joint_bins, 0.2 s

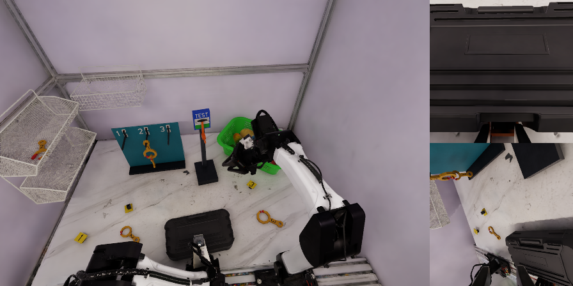R joints 8 84 83 -62 -40 40, 309 -140 253, 23 68 -70, -26 -65 -72, 24. L joints -97 118 77 -65 -48 -111, 86 -27 50, 76 9 -64, 11 -99 -1, 19. Camera -126 -65 822, 69 -5 -72, -8 -100 -1

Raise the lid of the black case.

128 128 128 128 128 128 65 128 128 129 128 128 128 55
